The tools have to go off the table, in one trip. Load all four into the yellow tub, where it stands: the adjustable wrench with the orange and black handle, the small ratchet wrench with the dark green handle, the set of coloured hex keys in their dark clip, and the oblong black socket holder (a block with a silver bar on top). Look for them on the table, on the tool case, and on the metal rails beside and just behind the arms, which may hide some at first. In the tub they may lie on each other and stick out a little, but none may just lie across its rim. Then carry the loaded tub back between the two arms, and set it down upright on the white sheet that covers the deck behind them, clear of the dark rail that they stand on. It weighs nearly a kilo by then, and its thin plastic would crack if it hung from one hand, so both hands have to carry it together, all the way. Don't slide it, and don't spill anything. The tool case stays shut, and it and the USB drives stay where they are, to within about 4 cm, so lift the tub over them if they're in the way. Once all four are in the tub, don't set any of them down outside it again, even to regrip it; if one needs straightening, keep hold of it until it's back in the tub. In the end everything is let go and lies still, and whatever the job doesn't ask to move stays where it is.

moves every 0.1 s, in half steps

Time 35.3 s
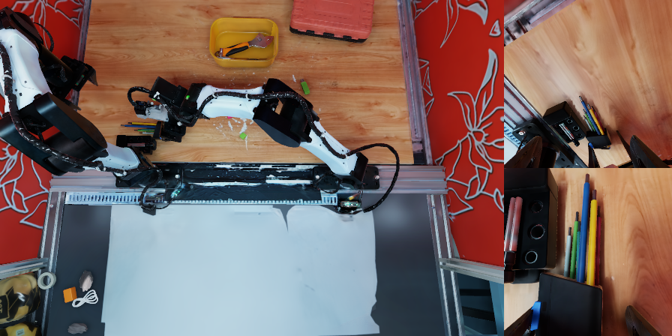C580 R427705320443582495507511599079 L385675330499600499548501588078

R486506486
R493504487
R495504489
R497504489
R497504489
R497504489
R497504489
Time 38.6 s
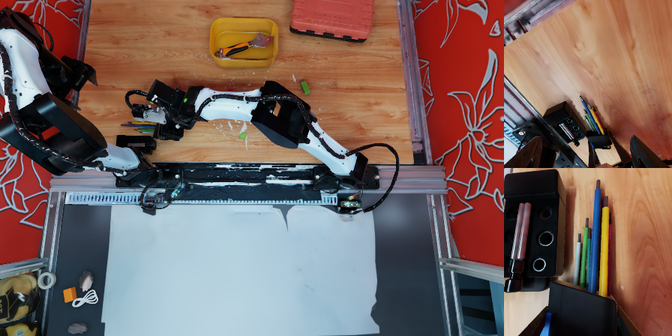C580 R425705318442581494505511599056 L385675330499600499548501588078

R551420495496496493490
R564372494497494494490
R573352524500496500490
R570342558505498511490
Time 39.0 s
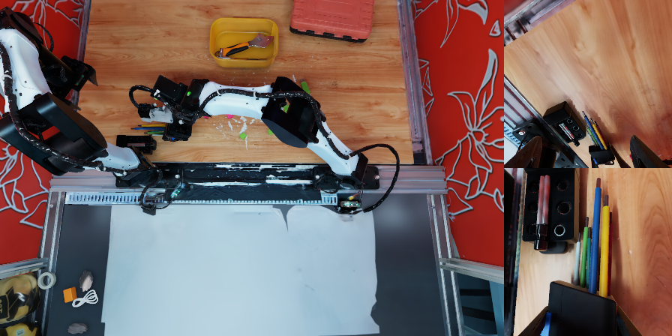C580 R434701315451586488504516599056 L385675330499600499548501588078

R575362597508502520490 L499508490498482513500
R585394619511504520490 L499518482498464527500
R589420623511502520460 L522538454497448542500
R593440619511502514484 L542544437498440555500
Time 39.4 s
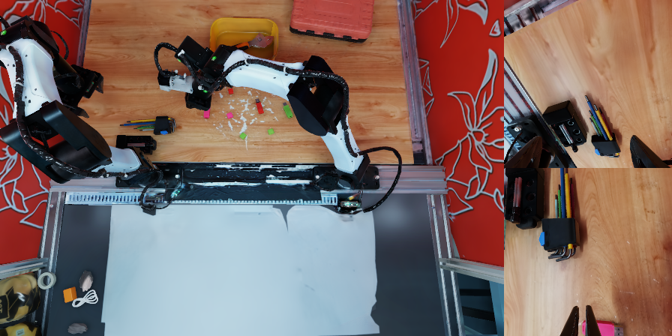C580 R451691335448585490510518598003 L389681325490599494535509593078

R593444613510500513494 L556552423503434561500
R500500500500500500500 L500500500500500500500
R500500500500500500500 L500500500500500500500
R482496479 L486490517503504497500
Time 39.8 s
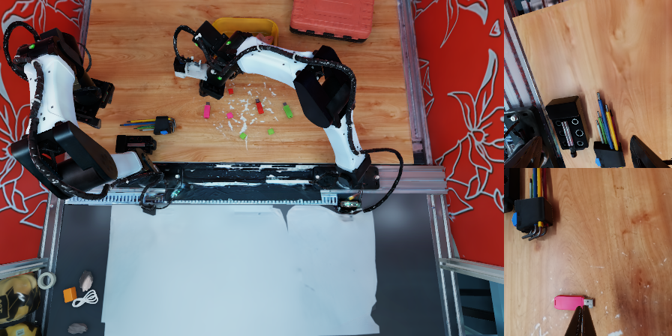C580 R457693341449585489511520597000 L392685320483598490524514596078

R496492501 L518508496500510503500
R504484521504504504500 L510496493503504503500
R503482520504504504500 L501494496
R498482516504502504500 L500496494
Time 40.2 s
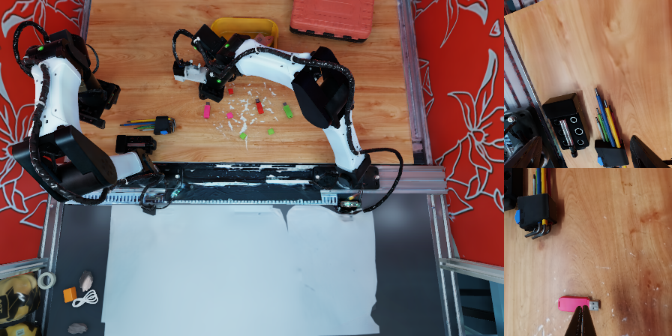C580 R457694341449585488511520597000 L395685320482598492528513595078

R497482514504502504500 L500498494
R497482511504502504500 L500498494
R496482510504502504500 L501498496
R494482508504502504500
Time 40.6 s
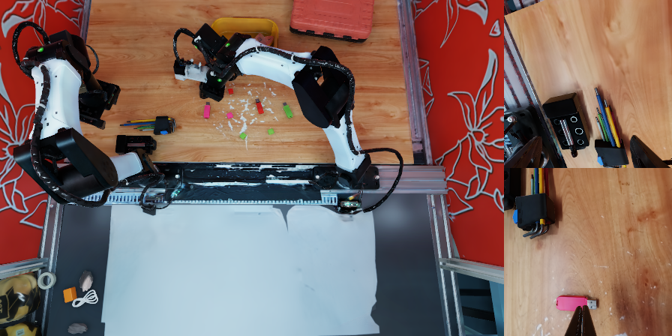C580 R458694342449585489512520597000 L395685320482598492527512595078

R494482506504500504500
R494482506506500503500
R475478500511502506500 L474492508503516492500
R455472494515504507500 L452482522509532483500
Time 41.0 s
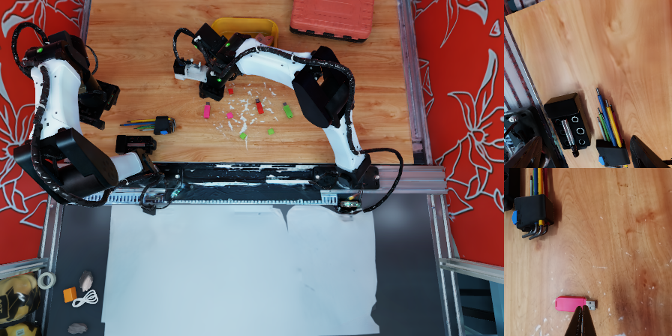C580 R457694342448585490513519597000 L393685319483598492529513595078

R418462468523502509500 L426474527512530480500
R389454438525496512500 L416466537514526480500
R370452415528492512540 L444476535512522486500
R370464409527490510540 L476488527509520492500
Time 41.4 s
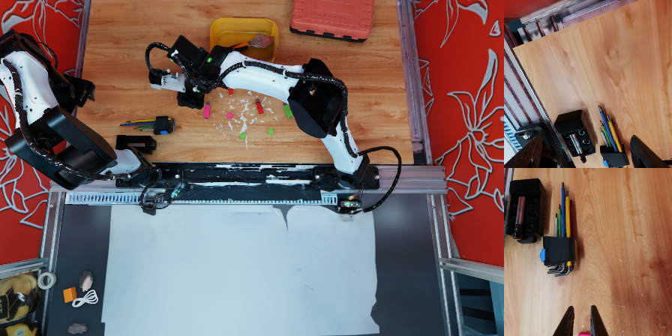C580 R441684331442582498506507600027 L381681321490599496534507594078

R399488428518492505540 L497494517506516494500
R429510444513492499539 L498494513503508497500
R465524473506498494531 L498494513504506499500
R489526494504502493512 L497494514504504499500
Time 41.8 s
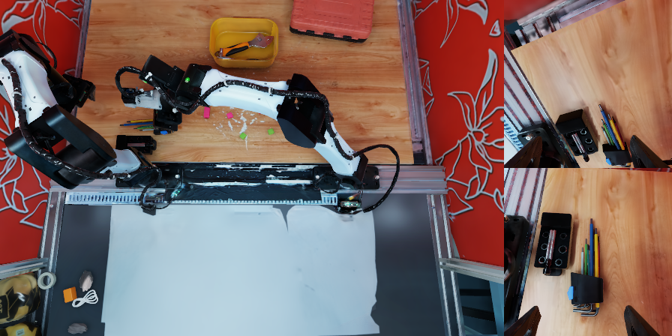C580 R429681320439579499499500600077 L381681321491600496537507593078

R500524503502504493500 L497494514504504499500
R501522501502504493500 L497494514504504499500
R500522500500502494500 L497494514504504499500
R500522500 L497496514
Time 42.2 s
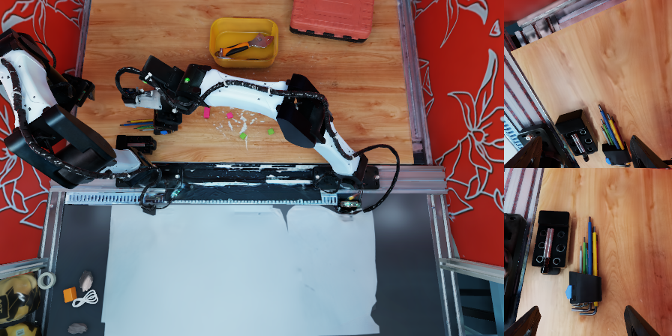C580 R429682321440580500500500600077 L381681322491600496537507593078

R499520501 L497498511
R500514500 L498500507
R500506500 L499500504
L499500504
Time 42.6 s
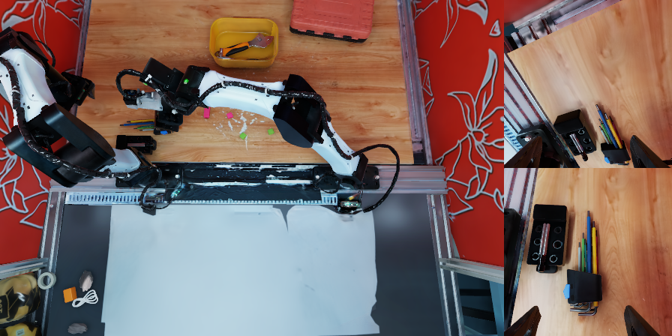C580 R429685321442581500501500600077 L381681322492600497538506592078

R497496500
hold
hold
hold
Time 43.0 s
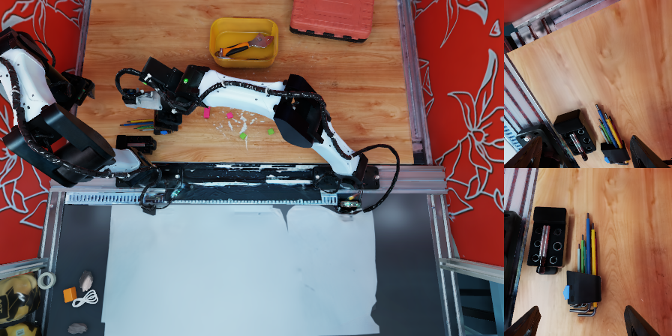C580 R429684321441581501501500600077 L381681323492600497539506592078

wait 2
R493514501500498503500
R487526504503498506500
R476560504
R467592501500498503500
R467608501
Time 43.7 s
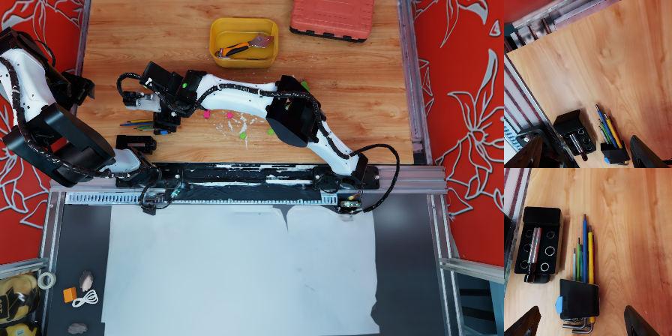C580 R426689323439580501501499600077 L381681323492600497539505592078

R467608498497500497500
R476572493499500499500
R479534490500498500500
R480498491503498506500
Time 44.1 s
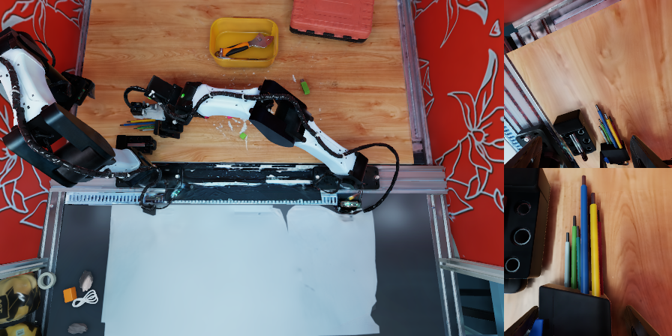C580 R424706323444583500501501600077 L381681323492600497539505592078

R500500500500500500500
R500500500
hold
hold
R496500490499498499500
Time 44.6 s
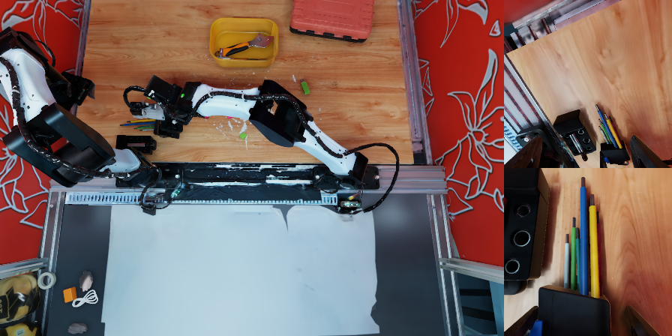C580 R424706323444583500502502600077 L381681323492600497539505592078

R489500483496494499500
R489500483496494499500
R493502482496494499500
R500506480496494499500
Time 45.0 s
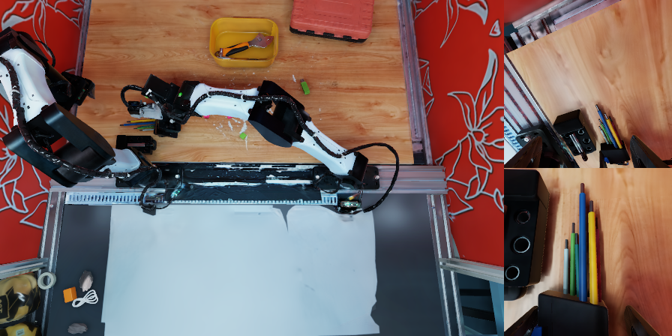C580 R423706323445583499501502600077 L381681323492600497539505592078

R499506482496494499500
R496502487499496501460
R493500490500496503460
R494500491501498501460
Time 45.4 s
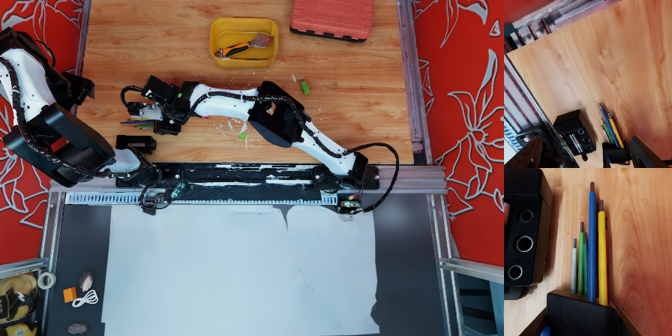C580 R423706322445583499501502600055 L381681323492600497539505592078

R493500493500498503460
R493500493500498503460
R493500493500498503460
R493500493
R493500493
R494500494
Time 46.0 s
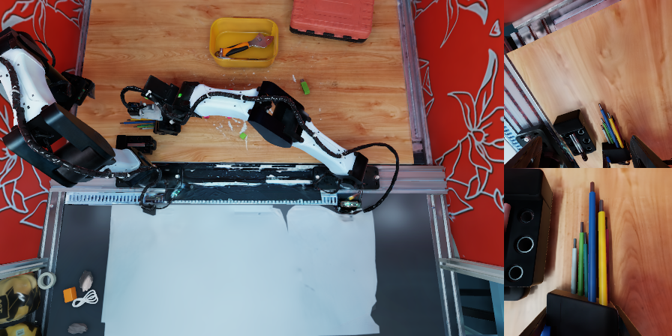C580 R423706322445583499501502600055 L381681323492600497539505592078

R494500494
R497500497
hold
hold
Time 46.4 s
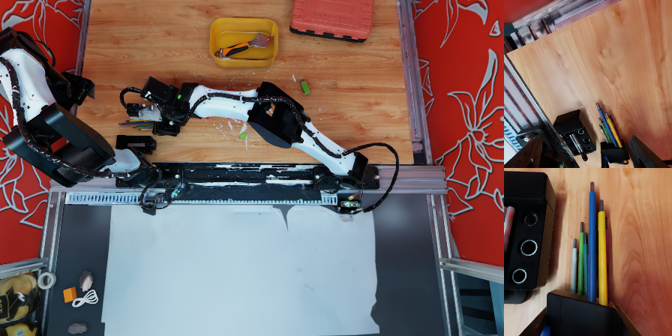C580 R422706321444583498500502600055 L381681323492600497539505592078

hold
R518478496499498496490
R535458493497496491490
R552410496499496493490
R569362502497494494490
R589350539501498501490
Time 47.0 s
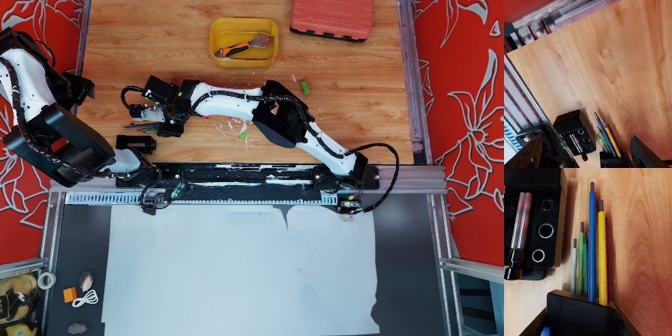C580 R427701319449586495498505600055 L381681323492600497539505592078

R598350581504504510490
R619386619507510510490 L512508486498480516500
R628422635506514506490 L522518471495458532500
R631448629504512501490 L566540442494442548500
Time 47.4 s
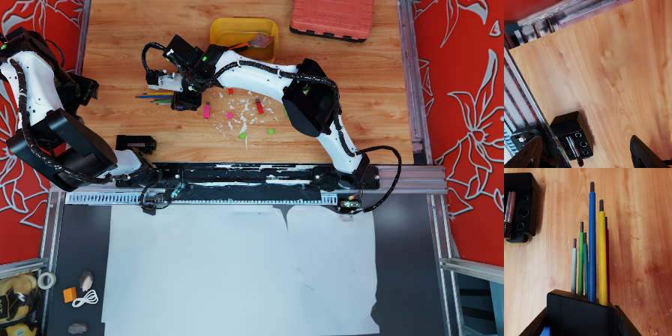C580 R444688338446584500507505600055 L384683322484599495531509595078

R627454616503508503490 L599552418495430558500
R624448608504506504490 L596552421495438552500
R624440608504506507490 L573544429498446544500
R624438608506506509490 L530526448498454530500
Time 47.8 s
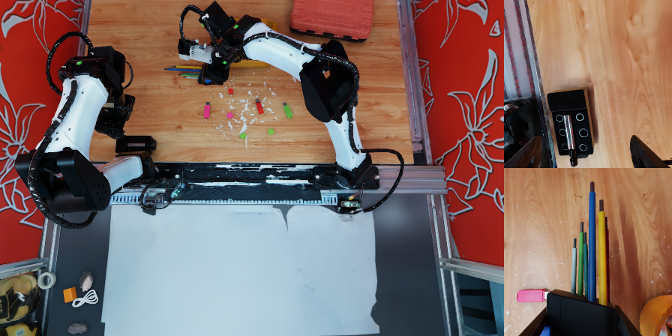C580 R464688359447585503516506599055 L402691314465593490513515598078

R624440608506506509490 L503512458498464521500
R624444605504506507490 L489502469497474514500
R620444606504506507490 L489504469493486510500
R616448611507506507490 L491504470490492507500
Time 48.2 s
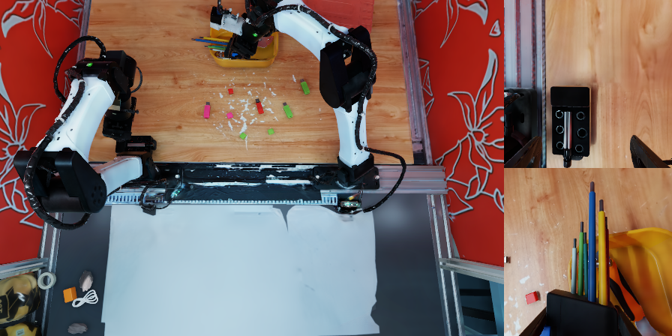C580 R484683379446583510525505597055 L402691313461592489499512599078

R614468612504508507490 L492504469489496505500
R600492595500510503490 L497506477490500501500
R582498579500510500490 L502506490494504497500
R546492539 L503504497
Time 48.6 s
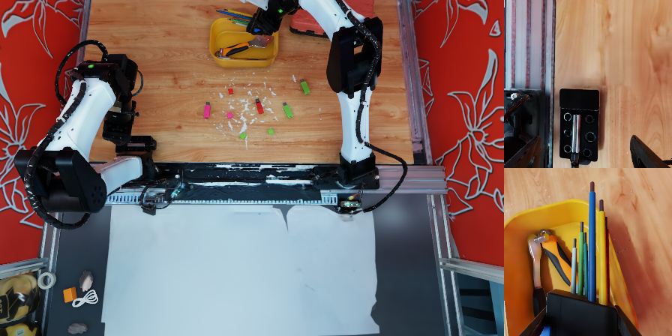C580 R500683396446582516534503594055 L401691310460591485498515599078

R520480512
R503476492
R500474492500494503490
R500474494
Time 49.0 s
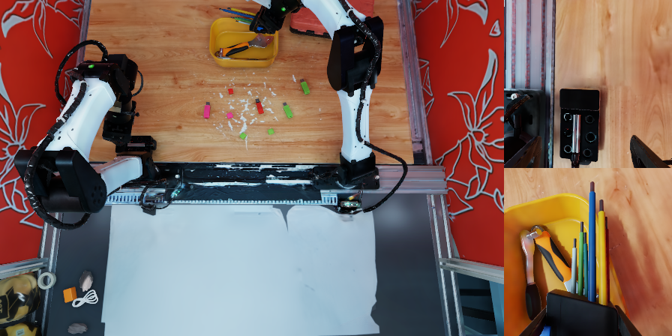C580 R502684398446583517534503594055 L401692310460591485498516599078

R500474494
R499480496
R503490494
R503494497
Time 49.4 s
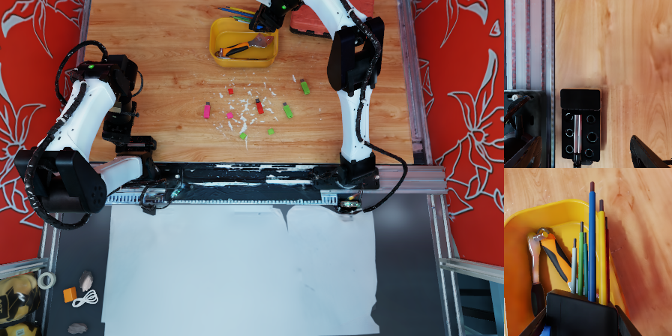C580 R502682397445582515532504595055 L401692310461591485500517599078

R503492500
R501492501
R500492503
R500492503
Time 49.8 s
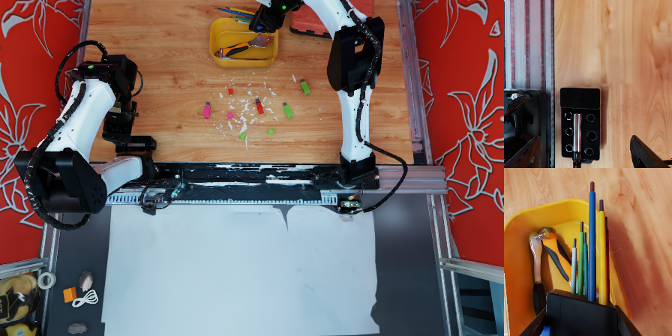C580 R502682397445582515532505595055 L402692310461591485500516599078

R500494503
R499496501
R500496500
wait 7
R503502486501486501490 L503512506504504493500
R505506470500470503490 L507526513510506485500
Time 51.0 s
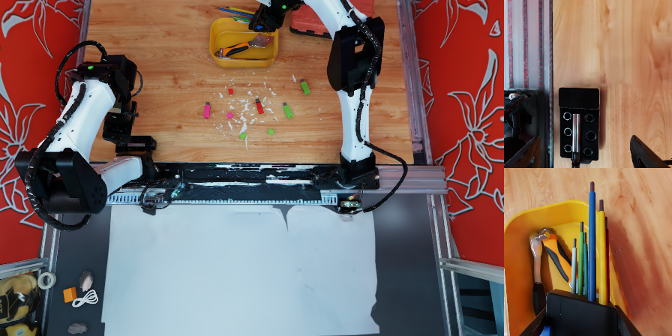C580 R501681397444582514529503596055 L402693310463592486500515599078

R505508470500470503490 L503542509516508479500
R509512477499476501490 L498552507519508476500
R507514496501486501490 L494558503517508480500
R503518509504494501490 L491558506516508482500
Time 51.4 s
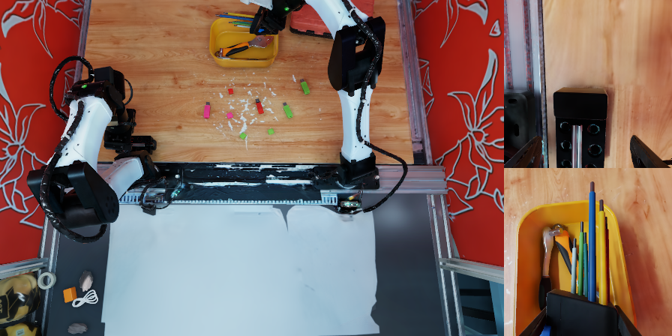C580 R501681394442581510519502598055 L400701307472596491499509600078

R500540514506496503490 L491554506511508489500
R498562516506498503490 L490550507509506494500
R503588506 L494536508507508499500
R504596501497500500490 L494524508504506499500
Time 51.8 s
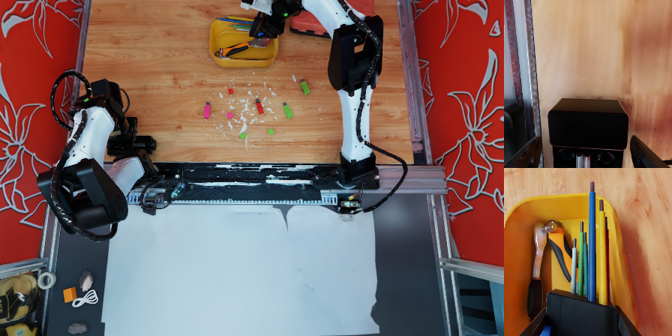C580 R501688395441580511518500598055 L399709305476597492500508600078

R506582500496500499490 L497512511
R506566500496500499490 L497506511
R506554500493500498490 L500502508
R507552496492500497490 L501502507
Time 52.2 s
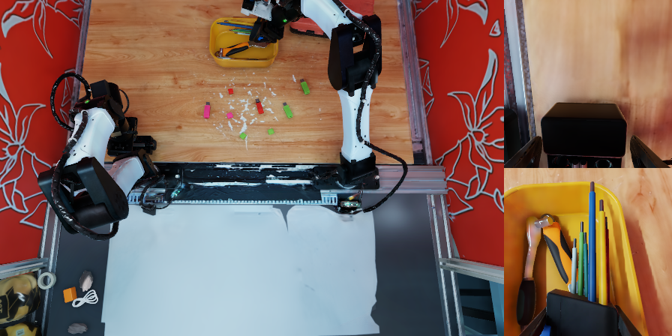C580 R501691395440579513518498598055 L399710305476597494501507600078

R507550493492500497490 L500502506
R507550493492500497490 L500502506
R510544487487500496514 L500502506
R512536483485500496512
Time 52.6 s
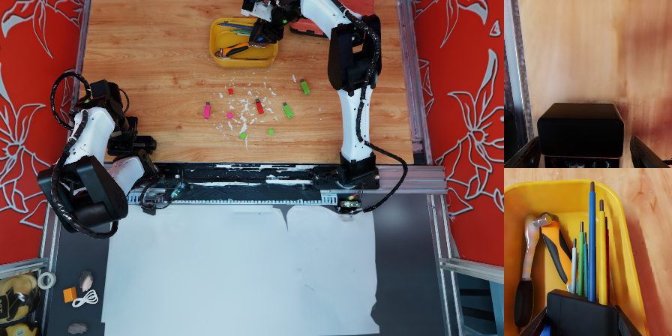C580 R501692395440579512518498598061 L399710306476597494502506600078

R512532483485500496511
R510532485486500494500
R514508480485498493500
R517486475482498490500
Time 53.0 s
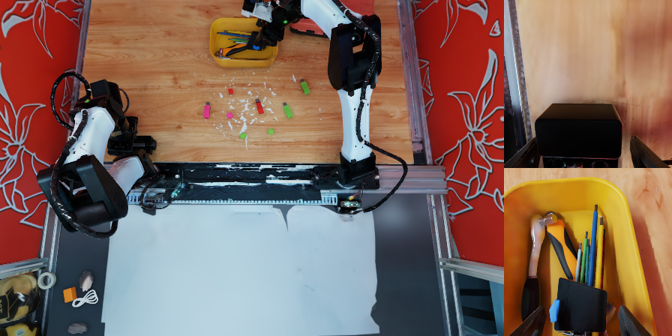C580 R501691394440580510517501599066 L399710306476597494502506600078

R534464469493488479500
R554454461502478467500
R581472440511458453500
R603480422519444445500
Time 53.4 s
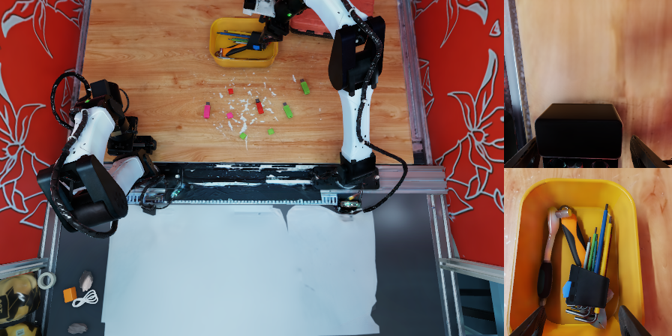C580 R505685390448585506504495600066 L399710306476597494502506600078

R616486410522432442500
R622492401519424439500
R620502400512422441473
R617510400506422441473
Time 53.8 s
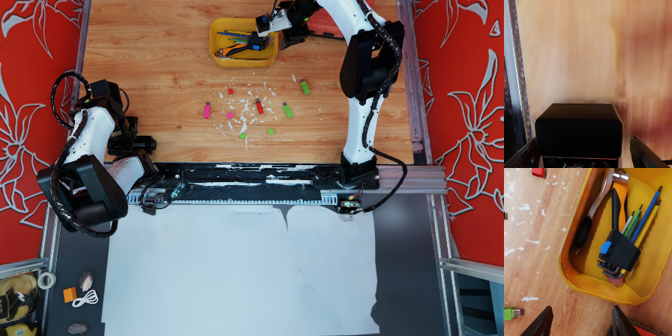C580 R518681377467594504468485594047 L399710306476597494502506600078

R596512415499440453476 L499498496499498501500
R574506433498456466490 L497498491496496504500
R552504455496474476495 L497498491496496504500
R540506467495486483500 L497498491497496503500
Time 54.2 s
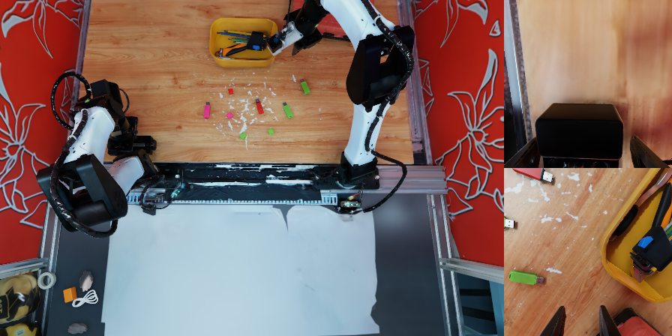C580 R525681370477597502447486584030 L399710306476597494501507600078

R531508475493494484500 L496496490
R529508475492498486500 L497496491
R527506476490498487500 L497496491
R526506475492498489500 L496498493
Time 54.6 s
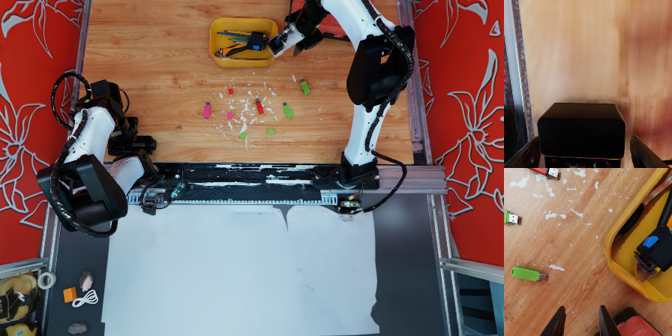C580 R526682369480598501445488583030 L399710306477597493501507600078

R523506478492500489500 L496498493
R516504485493500493500 L496498496
R509500492 L497498497
R503498497
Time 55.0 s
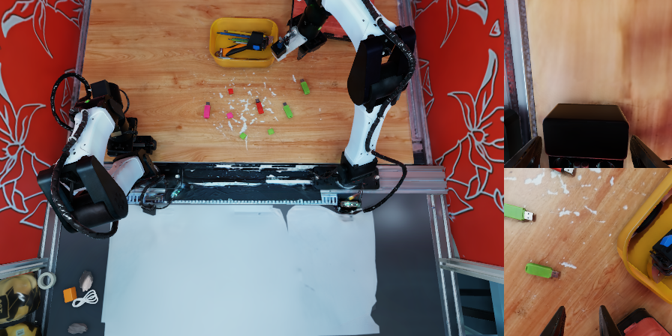C580 R529682367484599498445493583030 L399710305476597493500508600078

hold
R497498503
R496498504
R496498504
R496498504
R496498504
R496498504
R496498504
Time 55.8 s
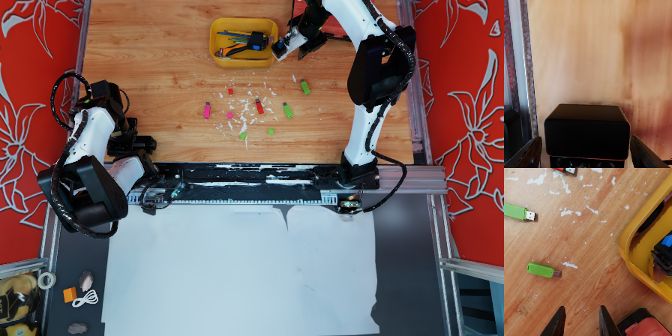C580 R529682366484599497445493583030 L399710305475597492500508600078

R497500503
hold
hold
L501500501500500500460
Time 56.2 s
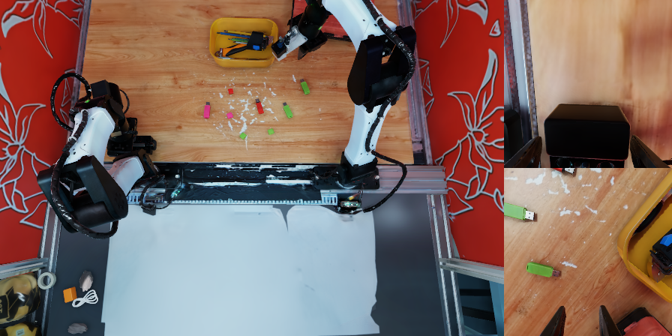C580 R529682367484599497445493583030 L399710305475597492500508600069

L501500501500500500460
L500500500500500500460
L500500500500500500460
L500500500500500500460
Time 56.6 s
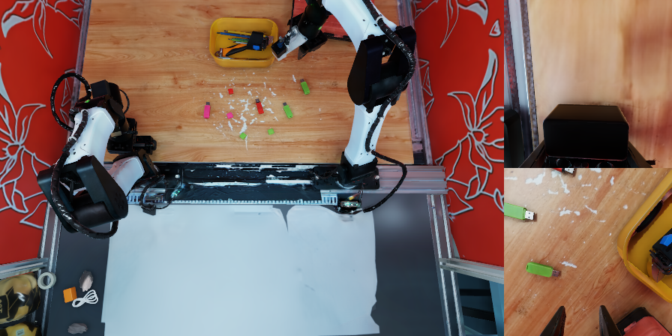C580 R529682367484599498445493583030 L399710305475597492500508600058

L500500500500500500460
L501478499494498500490
L504454499489496497490
L507416527493500496490
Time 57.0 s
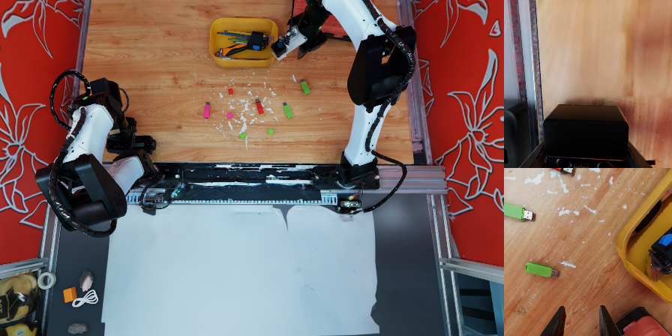C580 R529682367484599498445493583030 L399707305476597489499511599058

L509388555499504496490
L543402584503526489490
L578428594503544483490
L610460602502566479490
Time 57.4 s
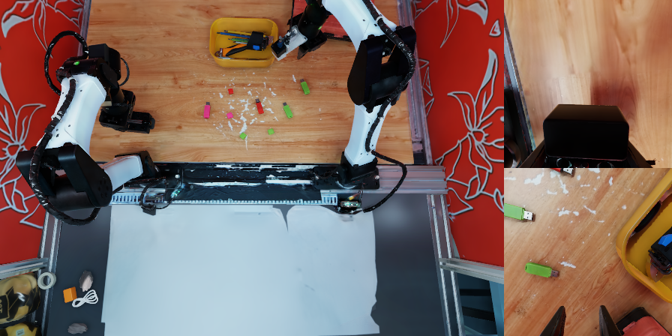C580 R529682367483599498445492583030 L405692321477597497516507598058

L621472611505576479490
L624474616510580482490
L626472623516582482490
L627472625517582483490
